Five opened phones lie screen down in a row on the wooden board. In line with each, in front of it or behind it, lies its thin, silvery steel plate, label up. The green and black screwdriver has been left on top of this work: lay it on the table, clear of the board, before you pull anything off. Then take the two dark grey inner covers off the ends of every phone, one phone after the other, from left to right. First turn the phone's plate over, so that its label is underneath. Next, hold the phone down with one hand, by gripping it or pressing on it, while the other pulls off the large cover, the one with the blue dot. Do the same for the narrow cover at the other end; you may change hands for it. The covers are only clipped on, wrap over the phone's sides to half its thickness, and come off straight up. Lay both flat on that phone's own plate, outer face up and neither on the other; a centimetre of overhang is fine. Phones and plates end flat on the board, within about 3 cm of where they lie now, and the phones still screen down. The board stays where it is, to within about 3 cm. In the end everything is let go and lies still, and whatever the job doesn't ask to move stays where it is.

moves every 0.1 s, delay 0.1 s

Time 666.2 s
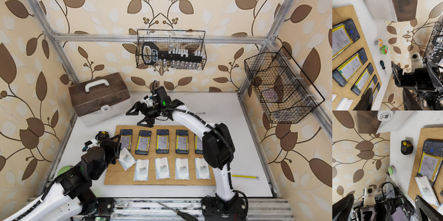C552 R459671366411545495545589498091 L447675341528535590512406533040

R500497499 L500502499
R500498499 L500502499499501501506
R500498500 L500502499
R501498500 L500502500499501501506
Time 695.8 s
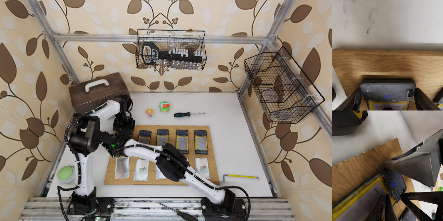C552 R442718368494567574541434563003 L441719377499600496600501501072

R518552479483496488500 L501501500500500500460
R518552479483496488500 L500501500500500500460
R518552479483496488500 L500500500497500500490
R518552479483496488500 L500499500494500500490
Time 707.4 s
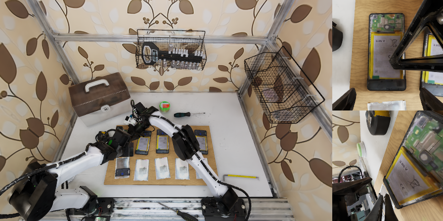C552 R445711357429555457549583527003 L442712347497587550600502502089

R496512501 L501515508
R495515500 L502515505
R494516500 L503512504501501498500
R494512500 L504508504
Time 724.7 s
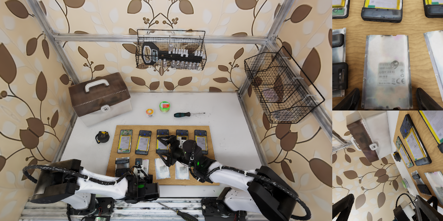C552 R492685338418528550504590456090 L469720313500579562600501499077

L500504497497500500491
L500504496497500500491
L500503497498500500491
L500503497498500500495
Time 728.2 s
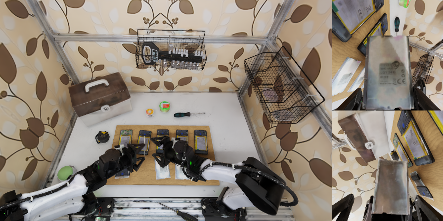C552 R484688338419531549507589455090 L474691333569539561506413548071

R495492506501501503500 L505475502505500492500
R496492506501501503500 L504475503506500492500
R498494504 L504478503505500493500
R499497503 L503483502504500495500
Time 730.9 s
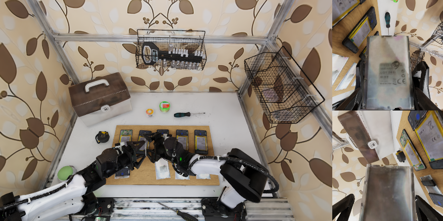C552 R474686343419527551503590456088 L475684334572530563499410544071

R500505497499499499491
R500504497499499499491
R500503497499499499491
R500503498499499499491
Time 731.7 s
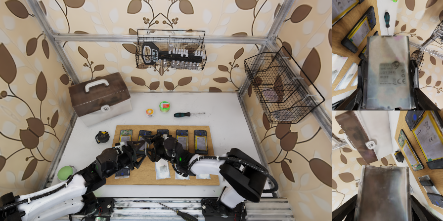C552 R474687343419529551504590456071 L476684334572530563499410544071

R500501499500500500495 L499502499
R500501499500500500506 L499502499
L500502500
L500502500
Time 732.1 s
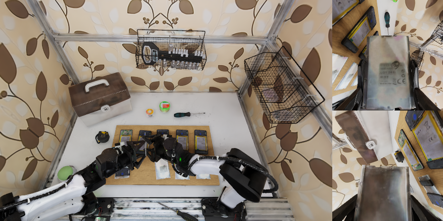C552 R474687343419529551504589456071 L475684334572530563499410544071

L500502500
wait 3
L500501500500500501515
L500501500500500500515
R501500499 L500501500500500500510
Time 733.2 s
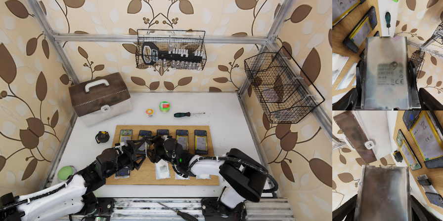C552 R474689342419530551504589455071 L475684333572530563499410544084

R509493498501502495500 L474494486
R510513497500504481500 L473512491497500513500
R512535495498506465500 L476532496494500525500
R511541489502504450500 L475542505490502541500
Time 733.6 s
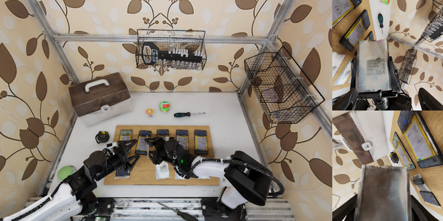C552 R476691340422537551512588454071 L468679331571528565498409541084

R512538487505502440500 L471537510490504549500
R514536483510497432500 L467521517490508554500
R519536482513493425500 L466515518489513556505
R523534480517487421500 L465512521485519556506
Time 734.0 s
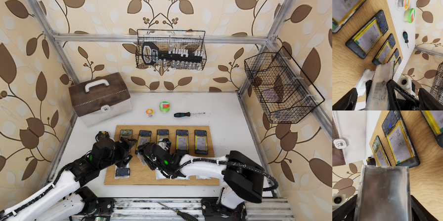C552 R471698334445565553553576461071 L461687337551563558538422550085

R525529479520482419500 L464511522482523555500
R520525481520480427500 L464510522478528551500
R515521484519479435500 L465507520475531547500
R511522491515485453500 L467507520472533540500
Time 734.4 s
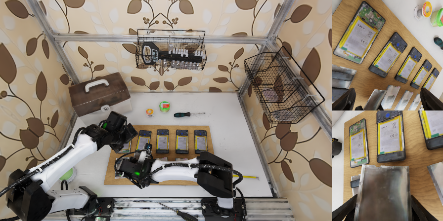C552 R466708324482579559594531488071 L455688350522590537578461549090

R506523497512490469500 L468508519470533535500
R510521502508495482500 L472510518472529527500
R511518505505499489500 L477510517475525521500
R511508506504500493500 L483508510482518513500
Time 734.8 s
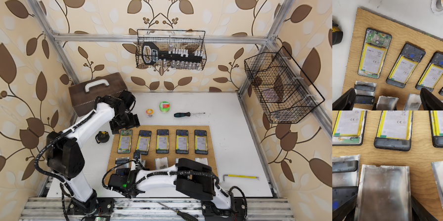C552 R465718320495577564600505502071 L450690365501599512596496529090

R513504506504501493500 L488504506488511508500
R514502506504501492500 L490501497492506506500
R514500506504501492500 L491499494494503504500
R514500506504501492500 L491500492495501504500
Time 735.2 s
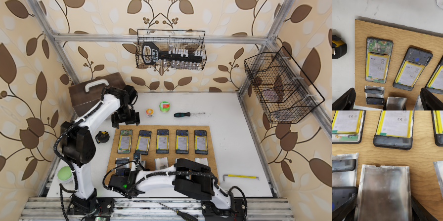C552 R465719321495577564600505502071 L449692370496600504598503518090

R514501506503501492500 L491501492495500504500
R514501505503501492500 L492501493496500504500
R514501505503501492500 L492501493496500504500
R511500504503501494500 L493501495496500503500
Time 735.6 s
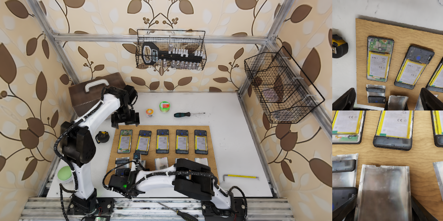C552 R465719321496576565600504502071 L449691369495600502599504517090

R509500503502501495500 L495501497497499502500
R506500502501500497500 L497501499
R503500501
hold
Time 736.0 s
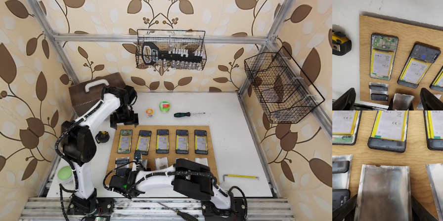C552 R468719322499575567600499502071 L447692368493600499598507517090

hold
hold
hold
R500500500500500500514 L504503503501501498500
R500500500500501500514 L508506504501502497500
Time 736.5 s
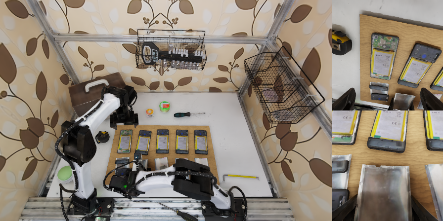C552 R468719322500575567600499502073 L447692367493600499598507517090

R500499500500500500509 L514510507501504495500
L520515509500506493500
R498490500 L526518509499508492500
R498481500500501502500 L528519510499509491500
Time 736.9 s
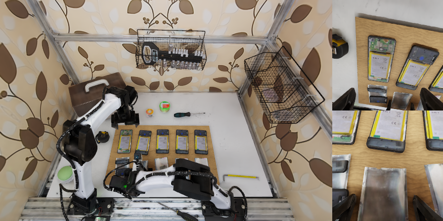C552 R468719322500575567600498502084 L449694369495600499599505515090

R498469501 L531517511500510491500
R496458503501500503500 L533516512501510490500
R494455518505493497478 L534515512502511491500
R493454534509485490478 L533515512502511491500
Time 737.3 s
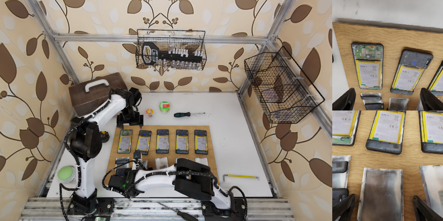C552 R469716322502575567600495503079 L454701372499600497600501508090

R498463559510475476467 L530515510501510494500
R502471577510468464479 L527515509500509496500
R499475586506462460468 L523516506498509500500
R494480587502457459479 L521517503497508502500
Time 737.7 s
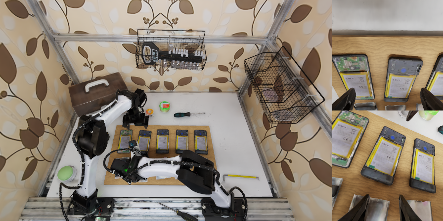C552 R471709339507569572593469521038 L461706375502600497600498499090

R486497571496454459474 L519516500496507504500
R481513554492453460484 L518515497496506505500
R480518531491463470493 L515510498498505503500
R483517514493473480500 L513505498499504501500
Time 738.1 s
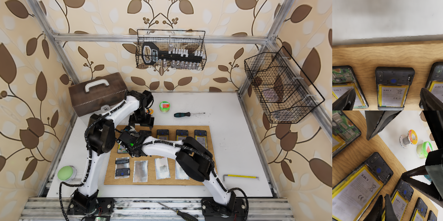C552 R473709363510568572559438551003 L467711377499600494600501493090

R484506504496483491500 L508501497
R484498503498490499500 L505500498
R483495502499494503500 L503501497
R484495502500496505500 L503502497
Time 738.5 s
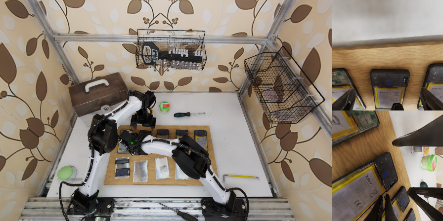C552 R473713365510570570539432562003 L469711377498600494600501492090

R485496501500497506500 L503502497
R486497501500498506500 L503502497
R488497501500498506500 L503502497
R491497501500499504500 L503502498
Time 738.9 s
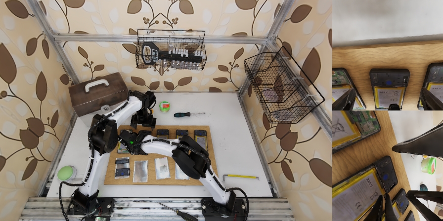C552 R471712365507570571538433563003 L469711377498600494600501491090

R494498501 L502501499
R497499501
hold
R501502499
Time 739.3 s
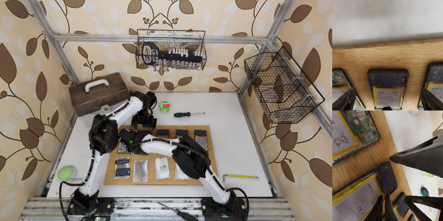C552 R469711366504571571540434563003 L470712377498600493599502490090

R502502499
R502501499
R502501499
R502501499
R502501499
R502501499
hold
hold
R502501499
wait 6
R499500500 L501500498501500499500
R499502500501500501500 L501500496502500499500
R498507500 L501503493
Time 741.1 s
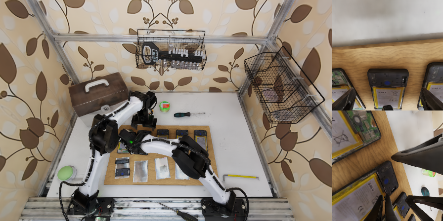C552 R469712365505571570540434564003 L470712377498600493599502490090

R497511499 L501504491503500498500
R496513499 L503503495505500497500
R496515498 L504502500506500496500
R497515498501501501500 L505501504506500496500
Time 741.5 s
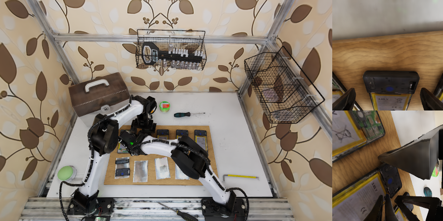C552 R470715365505571570540434564003 L468718372496599490599503489090

R497511499 L505502504505500497500
R498509499499500500500 L504501503504500498500
R499511498 L503501502504500498500
R503521493494499497500 L502502500503500498500
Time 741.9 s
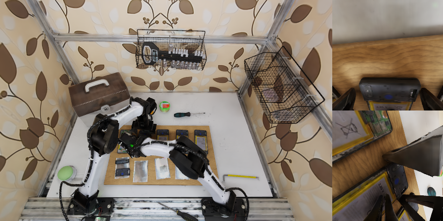C552 R470718364506571570540434564003 L469720373497600492599502489090

R507531488490498495500 L501505499
R511541481486497493500 L502504499
R516551475482497491500 L502504499
R515550476483497491500 L501504499
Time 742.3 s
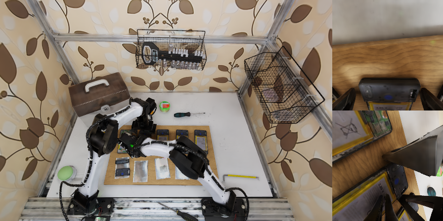C552 R470718364506571570540434564003 L469720373498600493599502489090

R515549477483497491500 L501504499
R514549477483497491500 L501504499
R515549477483497491500 L501504498
R515549477483497491500 L501504499
R514549477483497491500 L501504499
R515549477483497491500 L501504499
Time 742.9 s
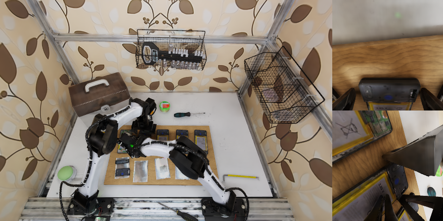C552 R470718364505571570540434564002 L469720373498600494599501489090

R514549477483497491500 L501504499
R515549477483497491500 L501504498
R515549477483497491500 L501503498
R514549477483497491500 L502498502
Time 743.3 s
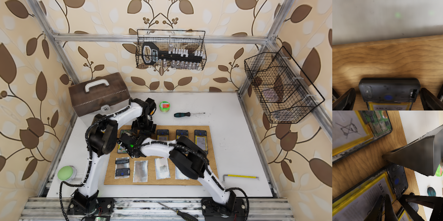C552 R470718364505571570540434564002 L469720373498600494599501489090

R515549477483497491500 L503493506
R515549477483497491500 L503494506
R515549477483497491500 L502497505
R515549477483497491500
R515549477483497491500 L499501499
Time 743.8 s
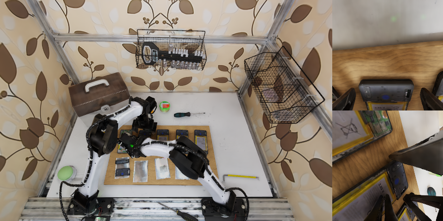C552 R470718364505571570540434564002 L470719375499600496599500489090

R514549477483497491500 L499501499
R515549477483497491500 L499501499
R515549477483497491500
R514549477483497491500
R515549477483497491500
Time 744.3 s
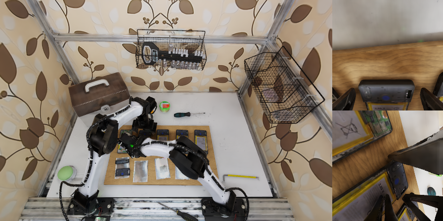C552 R470718364505571570540434564002 L470719375499600495599501489090

R515549477483497491500
R515549477483497491500
R515549477483497491500 L499500500499499501460
R515549477483497491500 L500500500499499501460
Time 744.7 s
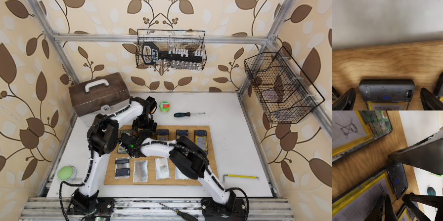C552 R470718364506571570540434563002 L470719375498600495599501489081

R514549477483497491500 L500500500500500500460
R514549477483497491500 L500500500500500500460
R514549477483497492500 L500500500500500500460
R514549477483497491500 L500500500500500500460
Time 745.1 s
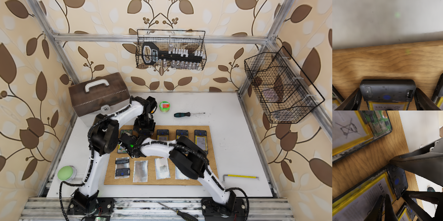C552 R470718364506571570540434563002 L470719375498600494599502489072

R514549477483497491500 L500500500497500500490
R514549477483497491500 L500499500494500501490
R514549477483497491500 L500498499491500501490
R514549477483497491500 L502498498490500500490
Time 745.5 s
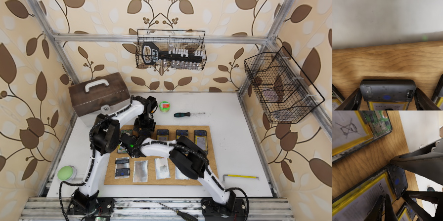C552 R470718364506571570540434563002 L470719375496600491599503489072

R515549477483497491500 L502498498490500499490
R514549477483497491500 L502497498490500499490
R514549477483497491500 L502496498492500498490
R514549477483497491500 L502495498495500498490
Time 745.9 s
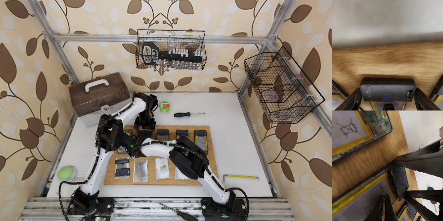C552 R470718364506571570540434563002 L470718375494598482599504490072

R514549477483497492500 L502492498498501498490
R514549477483497491500 L502489498
R514549477483497491500 L501489498
R514549477483497491500 L500489498
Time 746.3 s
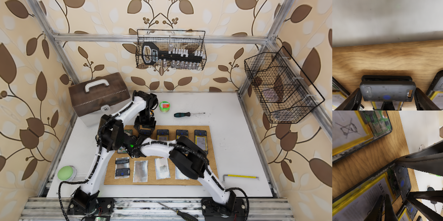C552 R470718364506571570540434563002 L470717375495598480599503490072

R514549477483497491500 L499491497
R514549477483497491500 L499494497
R514549477483497491500 L498498496
R514549477483497491500 L499499496
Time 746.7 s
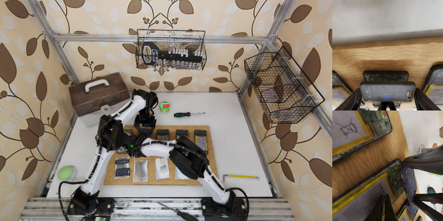C552 R470718364506571570540434563002 L471714376496598481599502490072

R514549477483497491500 L499499497
R514549477483497491500 L499499497
R514549477483497491500 L499499497
R514549477483497491500 L499500498
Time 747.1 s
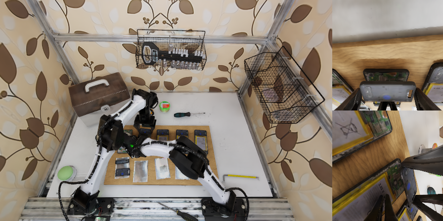C552 R470718364506571570540434563002 L470714375496598480599502489072

R514549477483497491500
R514549477483497491500
R514549477483497492500
R514549477483497491500
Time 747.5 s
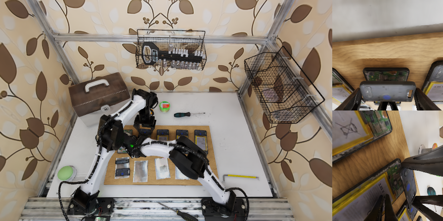C552 R470718364506571570540434563002 L470714374496598479599502489072

R509535484488498494500 L499496498
R505520492493499497500 L499491495
R501509497497500499500 L499491495
R497498503501500502500 L500491495
R501494504 L500492496
R506489504 L500492497
R513484505498499501500 L500492497
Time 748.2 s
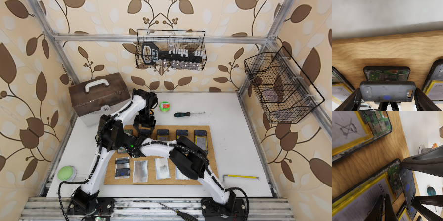C552 R470718364506571571540434563002 L470714374495598478599502489072

R519478505497498500500 L500492497
R524474491489494500500 L501490498501499498490
R525470477482490501500 L502487499502499497490
R530456459473491508500 L505483498502495493490
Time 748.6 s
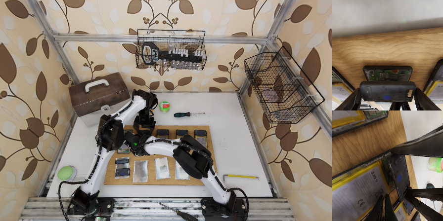C552 R476716363507575566538437568002 L470714373495597477599502489072

R535445448467494515500 L507481496502492490490
R541432452465503523500 L506478487500487488490
R545426458464511529500 L505476482500482487490
R543431469467518531500 L501480467498480490490
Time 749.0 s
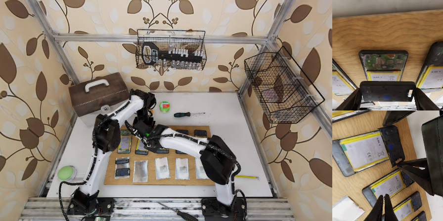C552 R487699352493590544544463582002 L470710367503596474600496495072

R538435477470521531500 L500484457498480494490
R525450488479517524500 L499492447502483499490
R515463494487512518500 L499498444506485503490
R504479496494505511500 L505503442512491504490
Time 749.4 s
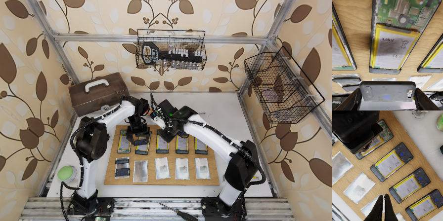C552 R501681351478594525567496574002 L466706349509595470599495513072

R499486496498501507500 L508506446518495504490
R497486497500499506500 L510512453522500503490
R497486498501499505500 L510517457524503502490
R497486499501499505500 L510522469521504501490
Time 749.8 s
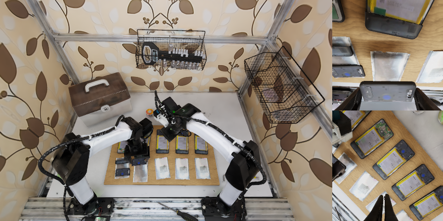C552 R502681350476595522570501572002 L467707324503598479600499510072

R497486499501499505500 L509525477518504500490
R497486499501499505500 L508527492512501499490
R498486500502500504500 L507528500507500499490
R499487501502500504500 L506519506505498499490
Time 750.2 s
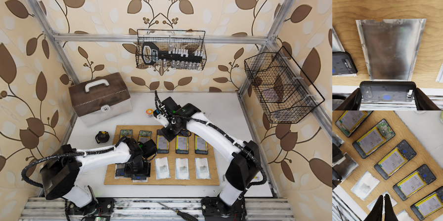C552 R502680349474594521569503572002 L467715311498599490600502501072

R500491501 L505512507504498499490
R500496501 L503508507503498500490
L502506506503499500490
R499502500 L502505506503499501490
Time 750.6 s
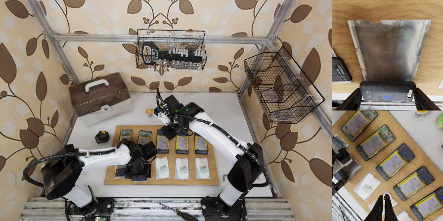C552 R502677349471593522569504572002 L467718312500600491600501502072

R500502500 L502505506503499501490
R500503500 L501505506503499501490
R500503500 L501505506503499501490
R500502500 L501504505
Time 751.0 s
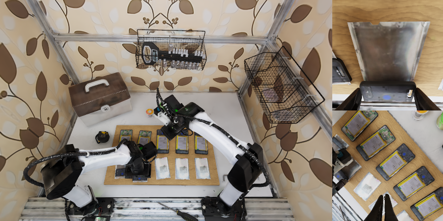C552 R502676349471593523569504572002 L468718312500600492600500502072

R500502500 L500503503
R500502500 L500502502
R500502500
R500502500
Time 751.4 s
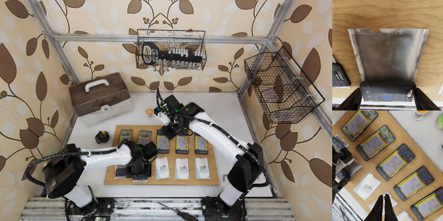C552 R502676349471593523569504572002 L468719313499600494600501503072

R500502500
R500502500
R500502500
R500502500
R500502500
R500502500
R500502500
R500502500
R500502500
R500502500
R500502500
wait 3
R497505499497499500500 L500500499499500500514
R494508497493498500500 L500500499499500500511
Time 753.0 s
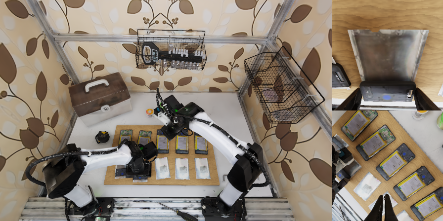C552 R502677349471593522569504572002 L468719313499600494600501503072

R488513496488496502500 L500499499499500500510
R483513494484494504500
R478512496481494507500 L501491499
R477512497479494509500 L502483500500500499500
